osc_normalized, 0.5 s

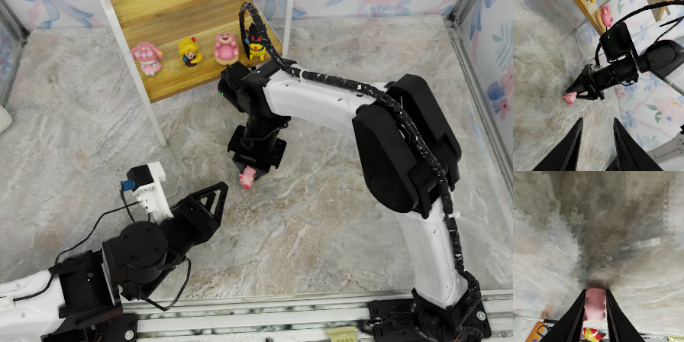R 298 -6 18, -18 19 -97, -36 -92 -12, 24. L 200 56 145, 79 -56 -27, -11 -55 83, 44. Camera -41 -4 701, 45 -2 -89, -5 -100 0

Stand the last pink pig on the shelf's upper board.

[-0.010, -0.011, 0.059, -0.004, 0.015, 0.000, 0.58, -0.001, 0.001, -0.002, 0.005, 0.000, -0.001, 0.02]
